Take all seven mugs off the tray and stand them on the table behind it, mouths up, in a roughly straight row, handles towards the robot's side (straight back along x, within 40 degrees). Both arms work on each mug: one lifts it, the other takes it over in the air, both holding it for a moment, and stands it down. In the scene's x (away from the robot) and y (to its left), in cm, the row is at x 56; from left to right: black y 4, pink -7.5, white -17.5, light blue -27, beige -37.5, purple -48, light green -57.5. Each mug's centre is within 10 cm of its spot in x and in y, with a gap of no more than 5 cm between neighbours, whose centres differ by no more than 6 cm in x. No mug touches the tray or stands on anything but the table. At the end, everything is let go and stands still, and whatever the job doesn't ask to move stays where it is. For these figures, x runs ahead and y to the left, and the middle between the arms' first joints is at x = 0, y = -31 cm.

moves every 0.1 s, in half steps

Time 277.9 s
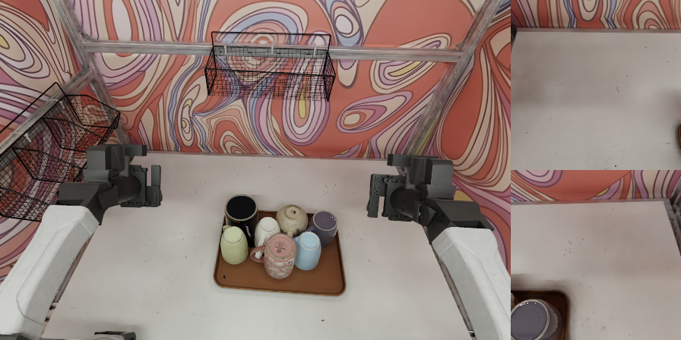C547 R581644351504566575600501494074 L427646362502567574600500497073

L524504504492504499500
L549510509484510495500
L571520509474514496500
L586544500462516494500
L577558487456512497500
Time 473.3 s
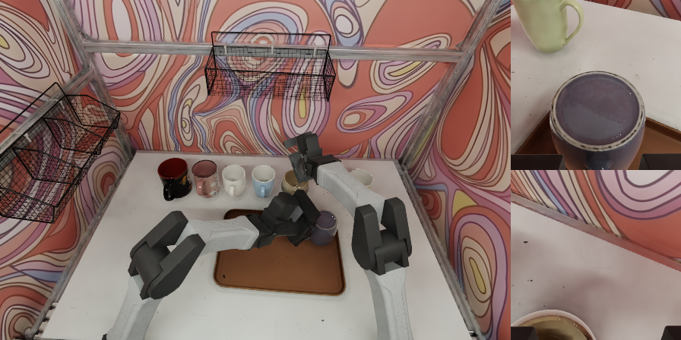C547 R544679413500567574593473524032 L542690360579551534540500408012

R503508492494500498500 L498500498500500500489
R503510490494500498500
R503512490494500498500
R503514488494500498500
R503512490494500498500
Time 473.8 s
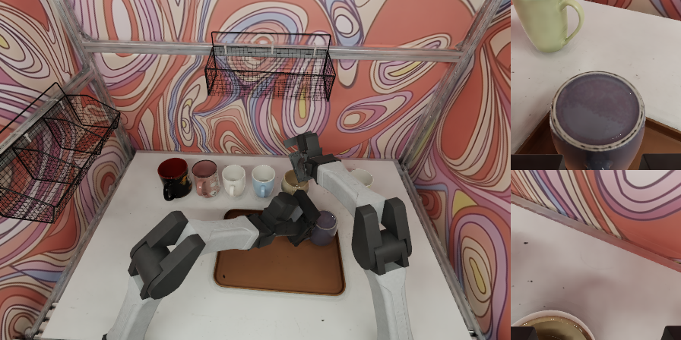C547 R544679413501567574593473524032 L542690360579551534540500408012

R503512490494500498500
R501510492
R500508496
R500504498
hold
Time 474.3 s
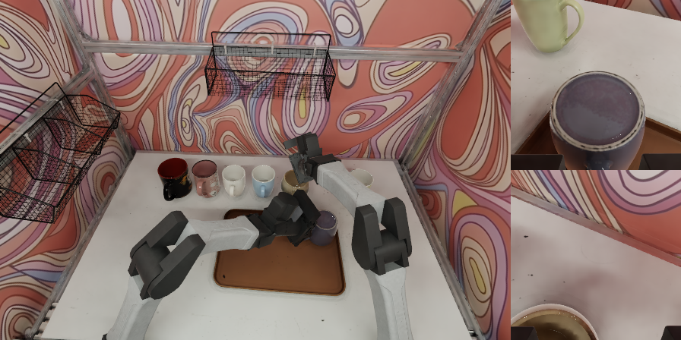C547 R545680412501569572593473525032 L542690360579551534540500408012

hold
R496490496
R492476495
R489454489
R481432487
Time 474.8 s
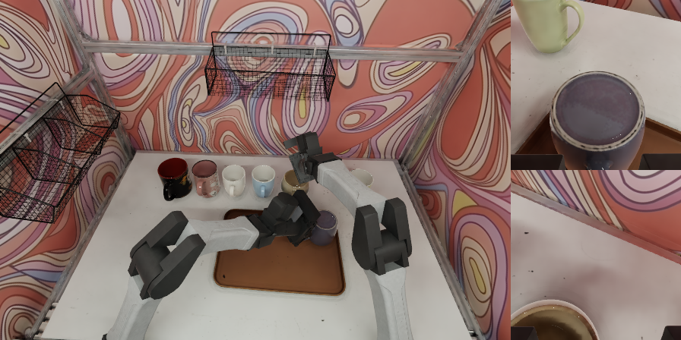C547 R545678411501570571593473525032 L542690360579550535540500408012

R477418483
R473408480
R474404474504502504500
R478398471506504506500
R482396467509508511500 L500496498502500496490
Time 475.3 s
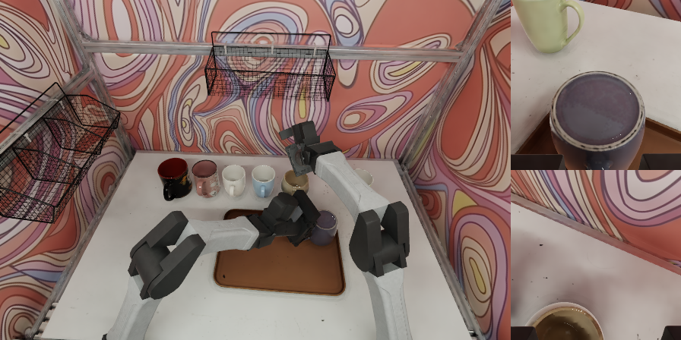C547 R540667409500570571593473526032 L542690360579550535540500408012

R484390465511510515500 L500488498505500490490
R486384463518514525500 L500458500505500486490
R486378463522516533500 L502430500505502486490
R487380459525518540508 L502400502499498482490
R485390457527518546508 L504372504497494478490
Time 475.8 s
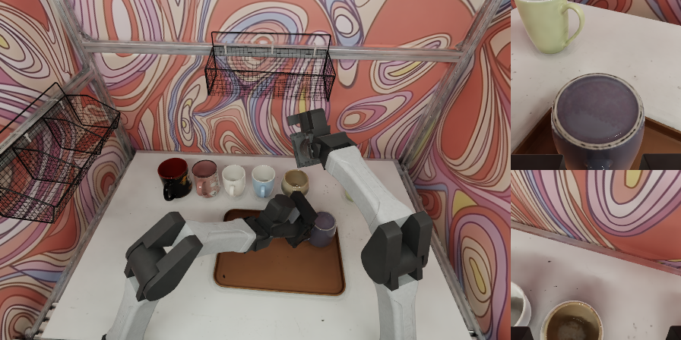C547 R540649401498565576597484516038 L541688359580549535541498409012

R481400461527518550500 L508358507492488466490
R480404465528516554500 L515350513491482454490
R478402467530514556500 L517346519488478445490
R478400463532512558500 L516350523486476439490
R477398459532510558500 L514350527486474435490
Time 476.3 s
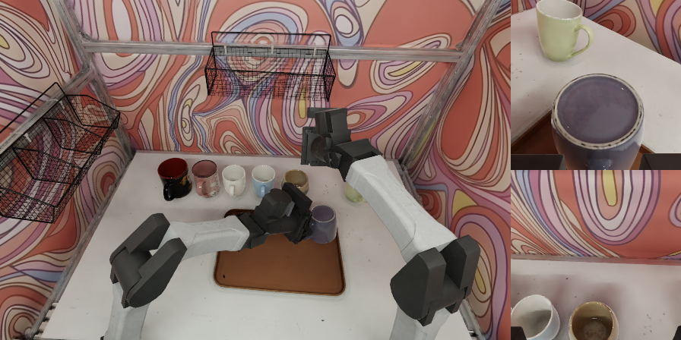C547 R540636391493554584600508504040 L540679356582544537550477417012

R479396457534508560500 L512342529487474431490
R480418475527504546500 L514352531498482440490
R484442493520502533500 L516360531509488451490
R485444489520502535500 L514350529509488447490
R490444469521502543500 L510340525502484440490
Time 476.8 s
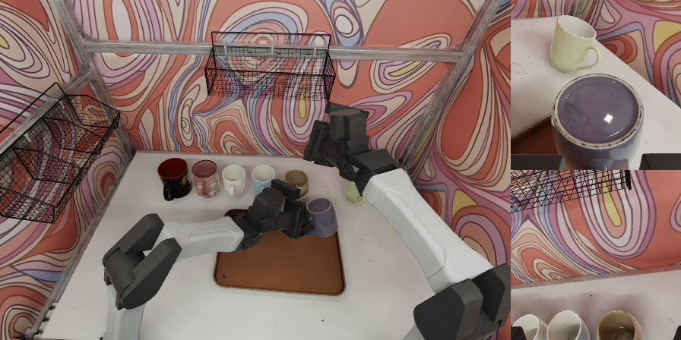C547 R538627385487543589596528501040 L541673356584536542554458427012

R492448466518500537500 L508348526504486446490
R493440482520500529500 L508356530511490453490
R491428479524500535500 L504348528509488449490
R491434460523500543500 L500338524504486442490
R494448462518498537500 L499348522506488445490
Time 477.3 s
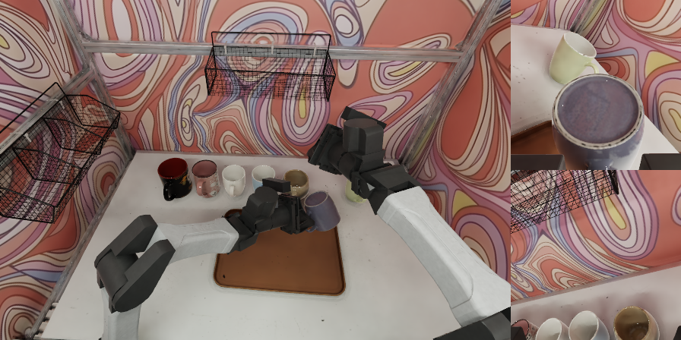C547 R538622377483535592590543500040 L540667357585528546553443437012

R493448480518498529500 L502356524513492453490
R490442477520498535500 L497348522511490447490
R493448456521498541500 L491336519504488440490
R495456458516498535500 L491344517506490445490
R494450474518496527500 L495352520513492453490
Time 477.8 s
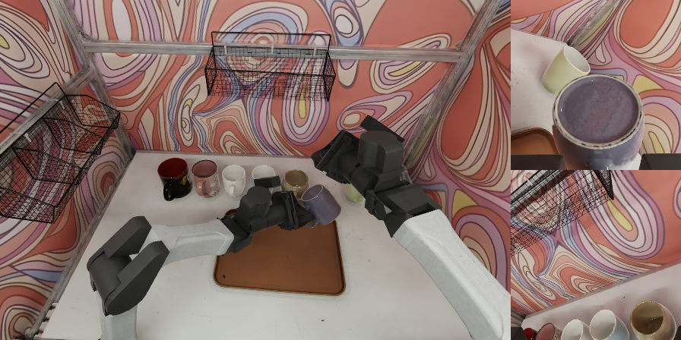C547 R539616370480527594582557502040 L540660357585520549547430446012

R492442472522496533500 L489342519511492447490
R493462478516496527500 L491356515513494453490
R495460456516496535500 L483344511506492443490
R494456468516496531500 L485352513511494451490
R497454452519494539500 L479338509506494441490
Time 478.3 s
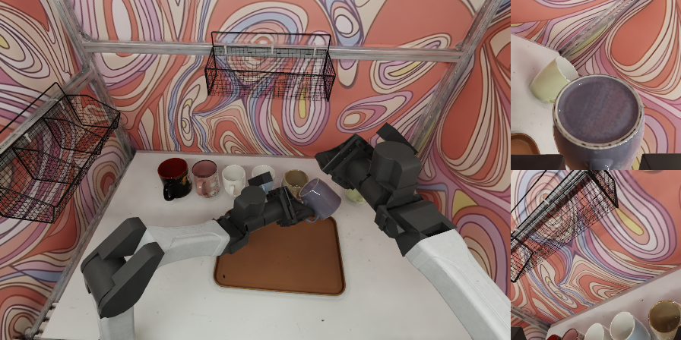C547 R539612364477518596574568505040 L539654357585512551539420454012

R496458466518494531500 L483346511513494449490
R497460452518492537500 L474336506508494441490
R494462468516492529500 L478348507513494449490
R495462452518492537500 L470338502508496441490
R494464466516492529500 L474350506513496449490
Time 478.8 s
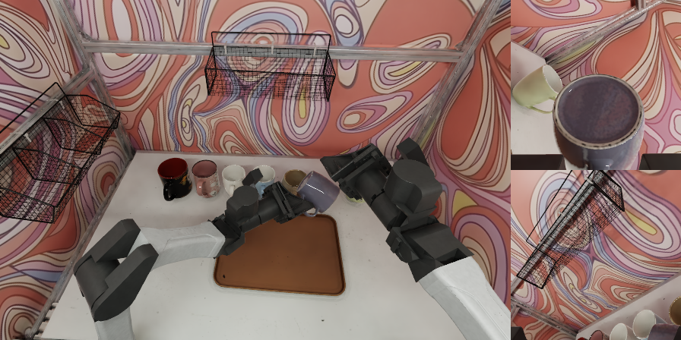C547 R540609356474508596562578510040 L537647357585503553527411462012

R497466448518490537500 L466340500508496441490
R496466464516492529500 L470350502513496449490
R497470450518490533500 L464342496508498443490
R494470466516490527500 L468352498513498451490
R495474458516490529500 L462348494511498447490
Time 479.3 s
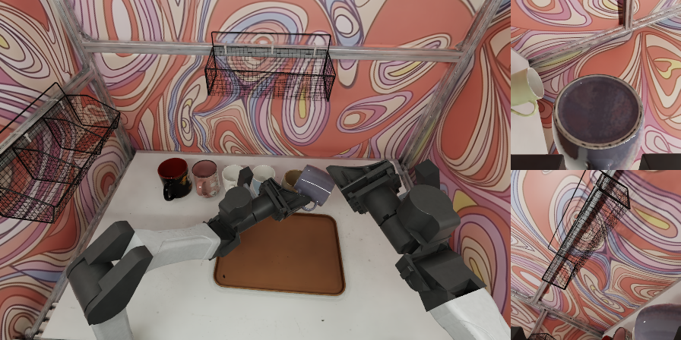C547 R540607349472499596549586516040 L535640356584495555513405471012

R494474472514490523500 L466360496515498455490
R496478470514490523500 L466362494515498455490
R496478466514490523500 L462362494515498455490
R498482462514490525500 L459362493513498453490
R498480462514490523500 L457362491513498453490
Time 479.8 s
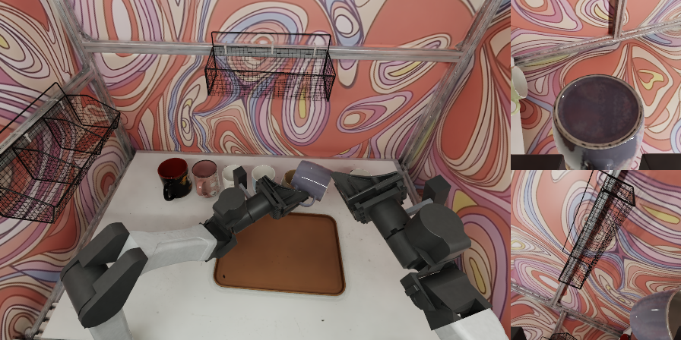C547 R541606343470492595539590520040 L533634356582489555502403477012

R496478468513490521500 L459362491515498455490
R496480474513490519500 L459366491517498457490
R495484480511492515500 L463374492519498461490
R495488480509492515500 L461378492520498463490
R495486478509490515500 L461380492518498463490
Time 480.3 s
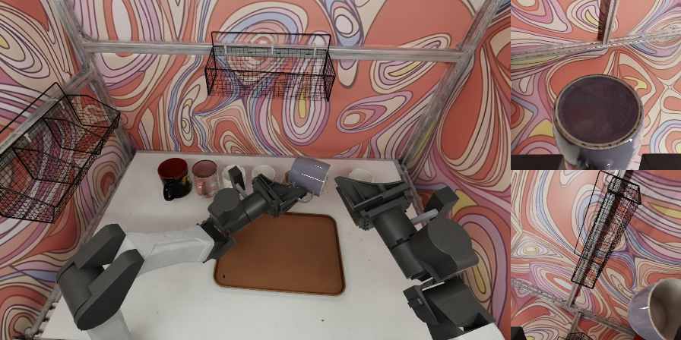C547 R541605339469487594531592523040 L531630355581483556493402481012

R494488474511490515500 L459380491518498463490
R495488478511492513500 L463382490520498465490
R495488484509492509500 L465386490522498467490
R493486490508494507500 L467390492524496470490
R493488492506494506500 L469394492524496472490
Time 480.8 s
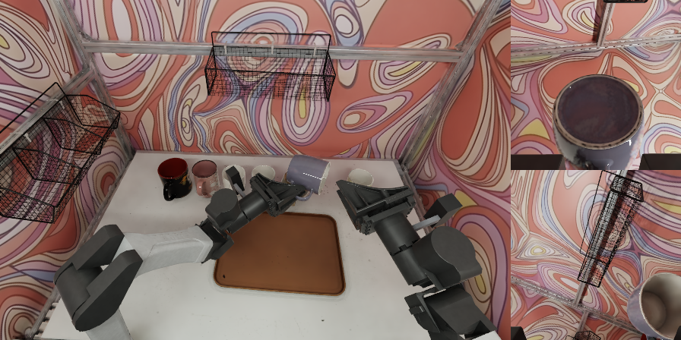C547 R542605337469484594527593525040 L530628355581481556488402483012

R493488492506494506500 L469398492524496474490
R493488492506494506500 L469398492522496475490
R496490494506494506500 L471404492522496475490
R496494494504496504500 L480420493519498479490
R498496496 L490444495515498485490
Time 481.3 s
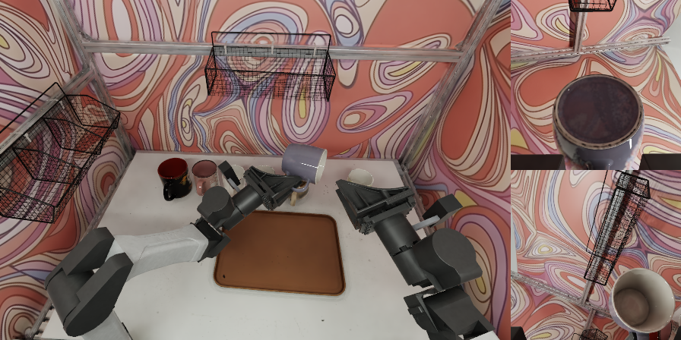C547 R541604337467481592524593528040 L526618354577470556480405476012

L498470498509500491490
L502484500
L504490502
R500504502 L504494502
R500504502 L504502504
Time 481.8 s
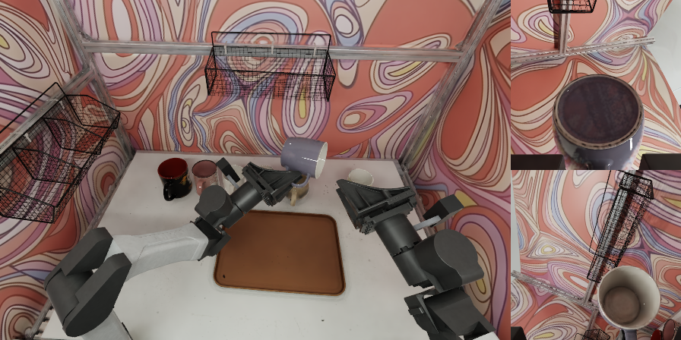C547 R541603336467480592524593529040 L526613354576464554476407472012

R500504502 L504510504
R500504502 L504514504
L504512504
L504512504
L504512504
L504512504
L504512502
R501496522500498498500 L504512502
R503492544 L504512502
R504478568504496498500 L504510502
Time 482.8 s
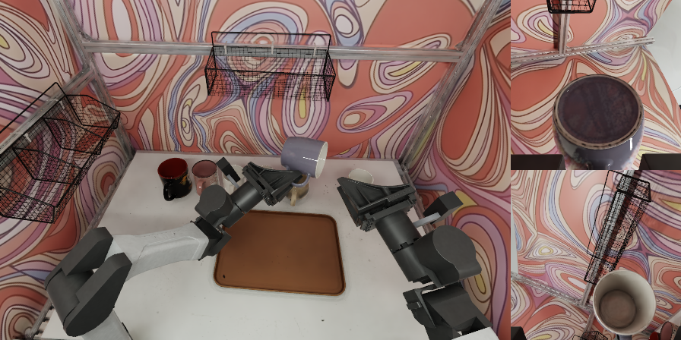C547 R542604340467482593525593527040 L526613354576464554476407472012

R499468580506494498500 L504510502
R496450556512492499500 L502506500
R487442545516492501500
R480430535520492501500
R486436529518494501500
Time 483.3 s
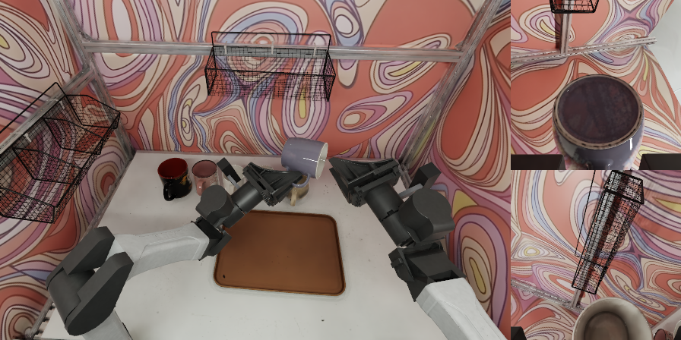C547 R541605355464485592526593525040 L526614354576465555477407473012

R478452525514496501500
R471460520512498501500
R471462520512498501500
R471462520512500501500
R481462519510504501500
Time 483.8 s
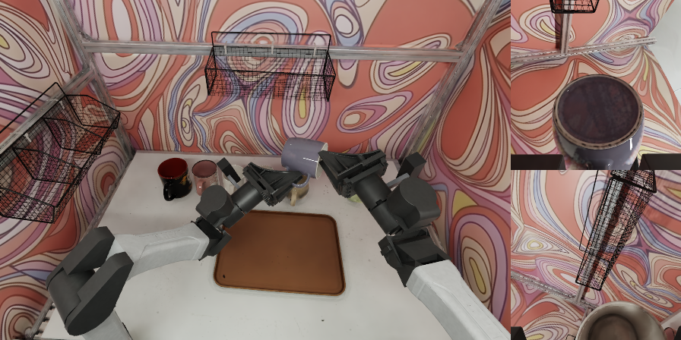C547 R535604358460484590525593528040 L526614354576465555477407473012

R485462519510506501500
R489462519510508501500
R491464517510508501500
R491466519510508501500
R491466519510508501500
